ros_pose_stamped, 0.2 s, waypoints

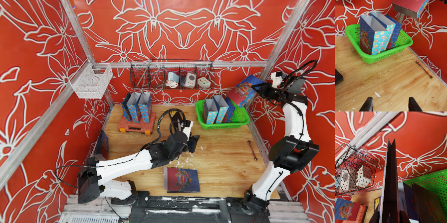R 524 -370 366, 83 46 -33, 13 -73 -67, 24. L 244 -21 272, 72 -61 -34, -54 -79 29, 38. Camera -151 72 881, 67 6 -74, 7 -100 -2
right_pose: {position: {x: 0.5236, y: -0.3704, z: 0.3655}, orientation: {x: -0.806, y: 0.118, z: -0.461, w: 0.351}}
right_gripper: {position: 0.0238}
left_pose: {position: {x: 0.2437, y: -0.0210, z: 0.2717}, orientation: {x: 0.802, y: -0.158, z: 0.502, w: 0.282}}
left_gripper: {position: 0.0377}

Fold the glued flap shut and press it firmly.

right_pose: {position: {x: 0.5312, y: -0.3937, z: 0.3654}, orientation: {x: -0.806, y: 0.091, z: -0.523, w: 0.264}}
right_gripper: {position: 0.0201}
left_pose: {position: {x: 0.2165, y: 0.0157, z: 0.2402}, orientation: {x: 0.849, y: -0.107, z: 0.442, w: 0.268}}
left_gripper: {position: 0.0380}
